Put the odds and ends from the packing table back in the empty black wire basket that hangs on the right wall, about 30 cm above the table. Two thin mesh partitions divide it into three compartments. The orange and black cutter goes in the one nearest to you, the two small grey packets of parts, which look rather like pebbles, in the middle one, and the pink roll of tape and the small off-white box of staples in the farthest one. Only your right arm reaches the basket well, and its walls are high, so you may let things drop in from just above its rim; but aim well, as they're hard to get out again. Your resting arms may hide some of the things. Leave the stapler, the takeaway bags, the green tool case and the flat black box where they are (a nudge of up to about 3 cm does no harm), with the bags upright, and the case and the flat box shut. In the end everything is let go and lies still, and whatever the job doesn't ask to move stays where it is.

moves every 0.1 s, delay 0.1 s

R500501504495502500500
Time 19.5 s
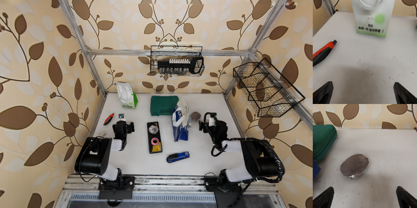C551 R592701375495543590600499506094 L443707373487550586599501515094

R499501508490503500500
R499500518480507501500
R497499525473510502500
R495505525465515503500
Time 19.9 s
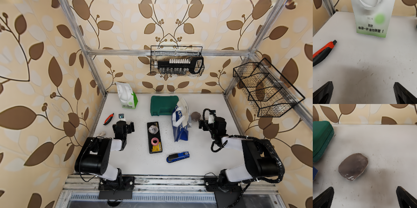C551 R591698382498552585600501502094 L443707373487550586599501515094

R496520516457519504500
R495531506453523505500
R496532500452526506500
R495528494456528507500
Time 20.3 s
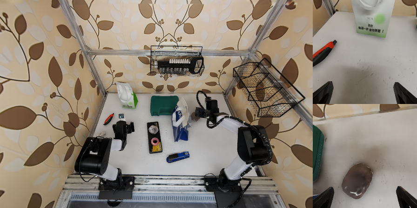C551 R587699395506578562599505484094 L443707373487550586599501515094

R494523491460529507500
R493519485465528506500
R492516484469527505500
R493514481474524503500
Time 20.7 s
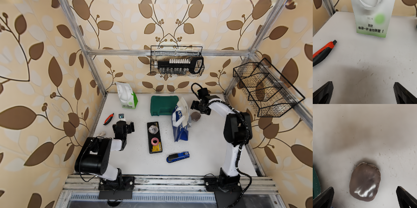C551 R584703400510594534591506458094 L443707373487550586599501515094

R493511481478522503500
R495509481482517502500
R495506483485514501500
R496505484488509501500
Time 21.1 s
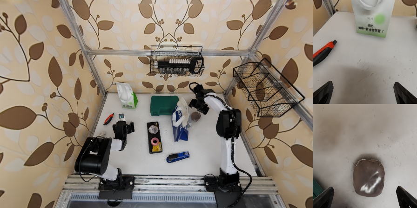C551 R582705400512597519581502442094 L443707373487550586599501515094

R496504485491505500500
R497504486492502500500
R497503489494501500500
R496502491495501500500
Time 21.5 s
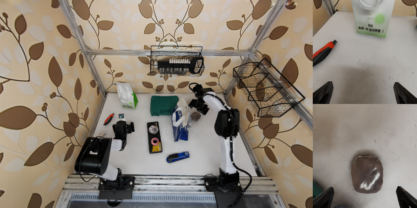C551 R582706398512598515579500438094 L443707373487550586599501515094

R496502492496500500500
R497502494496500500500
R498502495
R500502497
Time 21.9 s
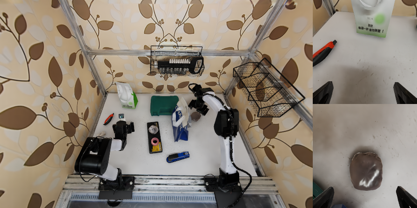C551 R581706396512599511579498438094 L443707373487550586599501515094

R501501498
hold
hold
R501510500501494499500
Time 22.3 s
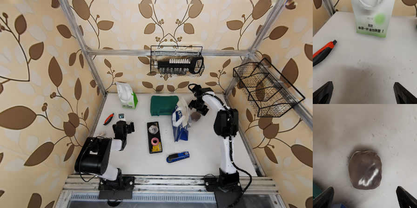C551 R581706396512599510578497438094 L443707373487550586599501515094

R501520501501488499500
R502532502501486499500
R502533508503486500500
R502527513505490501500
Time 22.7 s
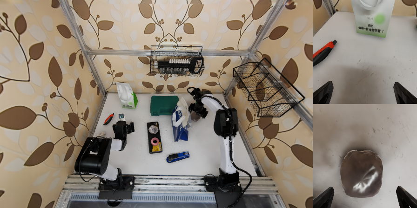C551 R581715394512599508584494445094 L443707373487550586599501515094

R503524514505494501500
R503517511504496501500
R503511507502497500500
R504506505
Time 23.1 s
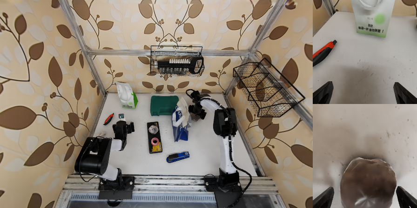C551 R580720396510599511586497449094 L443707373487550586599501515094

R505504504
R505503504
R505503504
R504502503
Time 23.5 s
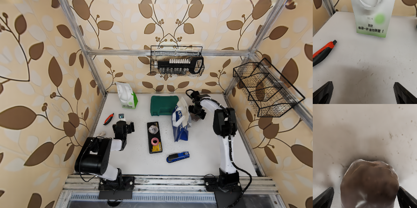C551 R581721397510599512587497450094 L443707373487550586599501515094

R504502501
R502502500
R501502499
R500502498
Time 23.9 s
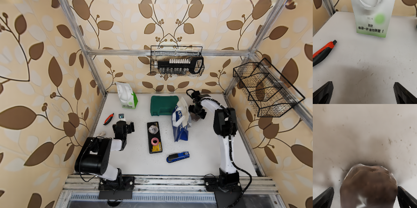C551 R581721398510599513587498451094 L443707373487550586599501515094

R500502498
R500501498
hold
hold
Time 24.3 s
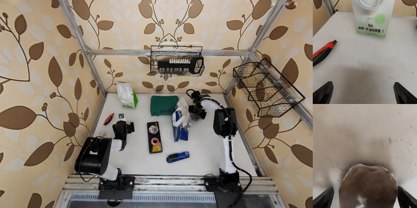C551 R581721397510599513587497451094 L443707373487550586599501515094

hold
R500500499500500500460
R500500499500500500460
R500500500500500500460
R500498501501500500460
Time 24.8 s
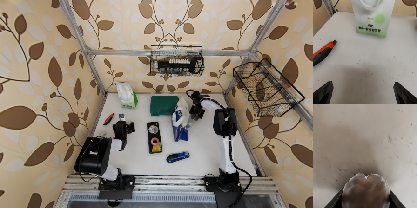C551 R582722397510599512587497451046 L443707373487550586599501515094

R500498501501500500460
R500498501501500500465
R500498501501500500465
R500498501501500500465
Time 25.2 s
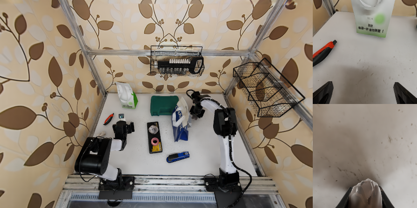C551 R582722397510599512587497451035 L443707373487550586599501515094

R499486500
R499474499
R503448498504500498490
R507423498508501496490
R515400499516501492490
R521386500521501489490
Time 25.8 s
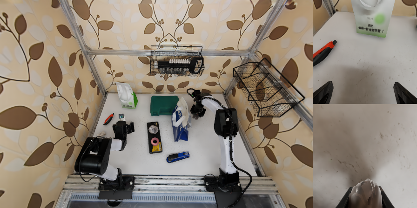C551 R583711395513598514587496450035 L443707373487550586599501515094

R527384499524501487490
R530390497524501485490
R533397496524501483490
R534398495525502482490
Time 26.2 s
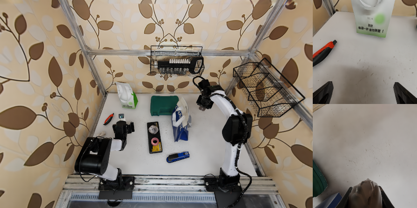C551 R590680395524591535586497449035 L443707373487550586599501515094

R535396496526502482490
R536392496528502482490
R538389496529502482490
R539389496530503481490
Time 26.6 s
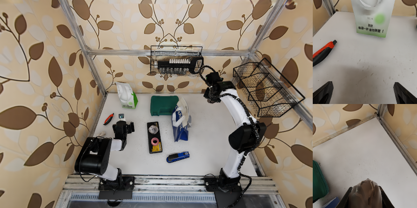C551 R598654394537576553586495449035 L443707373487550586599501515094

R540388496531503481490
R540388495532503481490
R546389494532504482490
R551389493532506482490
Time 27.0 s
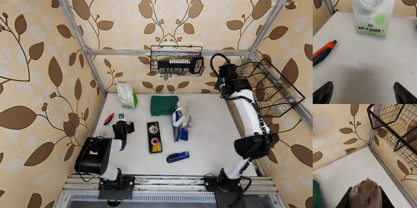C551 R610628394548554569584493447035 L443707373487550586599501515094

R560401492530508483490
R566414491527510485490
R565440491521510488490
R560460492517510492490
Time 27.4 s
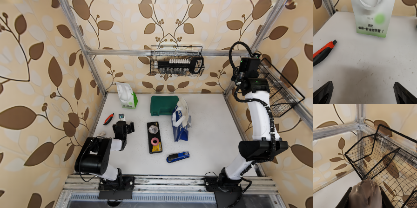C551 R632610392563533571576492436035 L443707373487550586599501515094

R546475495513507495490
R537484496510505497490
R525483498510503498490
R519484499509502498490
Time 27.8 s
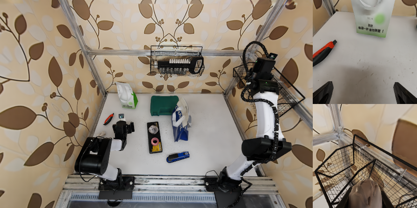C551 R647610391570529565569492428035 L443707373487550586599501515094

R509483500508500498490
R503483501508499498490
R499483502507499498490
R499483501507499498490
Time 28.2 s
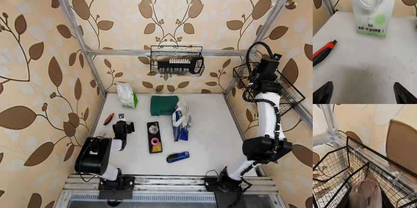C551 R650611390571528564568493427035 L443707373487550586599501515094

R499482501507499498490
R499482501507499498490
R499484500506499499490
R499487499505499499490
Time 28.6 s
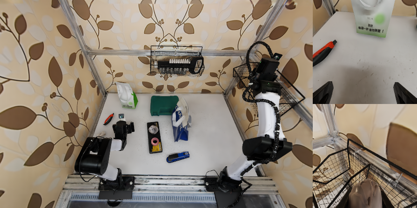C551 R650609391571525565568494427035 L443707373487550586599501515094

R499489498503499499490
R499491498
R499493497
R500493497
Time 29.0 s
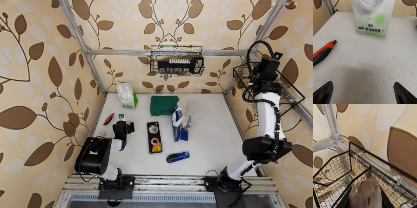C551 R650608392571524566569495428035 L443707373487550586599501515094

R500494497
R500496497
R500499497
R500500498
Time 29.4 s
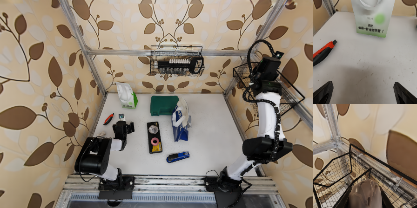C551 R650606391571523567569496428035 L443707373487550586599501515094

R500500498
hold
hold
hold
R500502500
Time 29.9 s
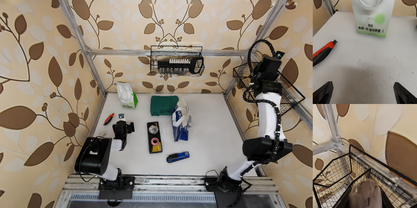C551 R650606391571523567569496428035 L443707373487550586599501515094

R500502500
R500502500
R500502500
R500502500500500501540
R500502500500500501540
R500502500500500501540
R500502500500500501518
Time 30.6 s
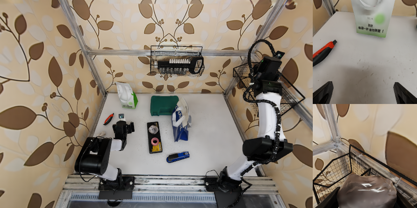C551 R650606391571523567569496428077 L443707373487550586599501515094

R500502500500500501512
R500502500
R500502500
hold
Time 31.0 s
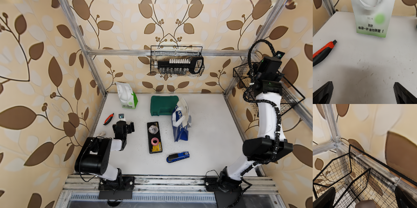C551 R650606391571523567569496428089 L443707373487550586599501515094

hold
R488502496499498501500
R477502492498496501500
R454503484496491502500
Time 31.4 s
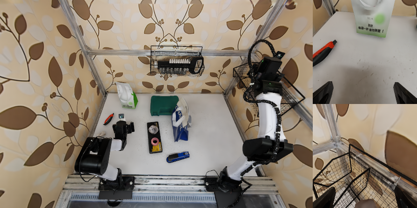C551 R649606389570524567570496428089 L443707373487550586599501515094

R434502479496488503500
R420505474494485504500
R418509471493486504500
R422515469491488503500
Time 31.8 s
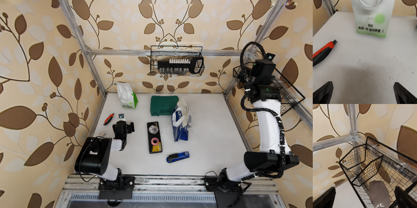C551 R624603381556527578582498443089 L443707373487550586599501515094

R424522470489489502500
R425526470488490501500
R427526469488491501500
R428526468488492500500
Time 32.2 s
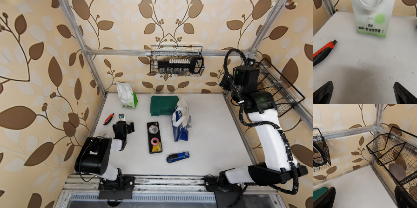C551 R594606372538534586592498460089 L443707373487550586599501515094

R430524466489493499500
R431520466491493499500
R430521469491494498500
R430526470490494497500
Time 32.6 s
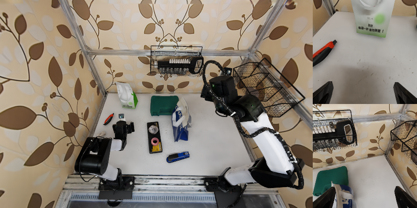C551 R568611360522543588597498477089 L443707373487550586599501515094

R429527470490494496500
R431532470490494496500
R432535470491493497500
R435543471490493497500
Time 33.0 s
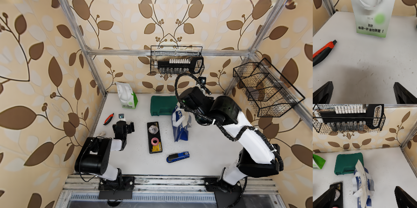C551 R541618350509552585600498491089 L443707373487550586599501515094

R435548473489492498500
R436557476485493499500
R436564477481494499500
R441574479478496498500
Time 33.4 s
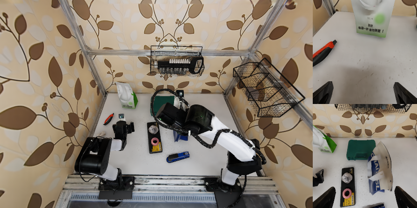C551 R521633342501563578600498500089 L443707373487550586599501515094

R446581480475498497500
R455588482474499497500
R460593484473499497500
R468595486474499498500
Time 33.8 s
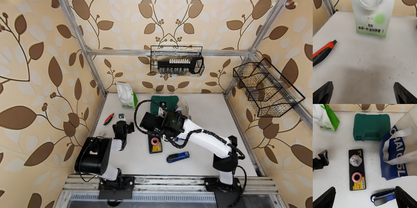C551 R507656338501580560600497503089 L443707373487550586599501515094

R472595490475500499500
R478588495477501499500
R481580498480502499500
R485569498483501499500
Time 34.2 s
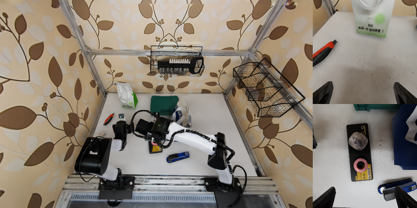C551 R502681336501592540600498502089 L443707373487550586599501515094

R489562497485501498500
R492551497488500498500
R495543497490500497500
R499533497493500496500
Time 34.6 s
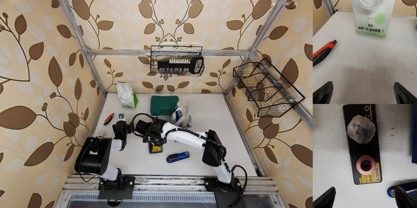C551 R498693336499596529600501500089 L443707373487550586599501515094

R501525497495499495500
R503522497497499494500
R505521497497499493500
R505521497497499493500
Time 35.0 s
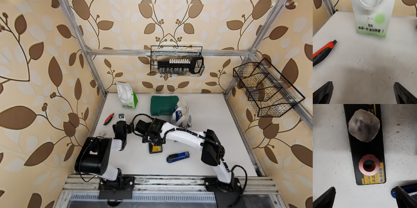C551 R497694336497596527600503500089 L443707373487550586599501515094

R506521497497499493500
R505518498498499494500
R505511498499499495500
R504503499
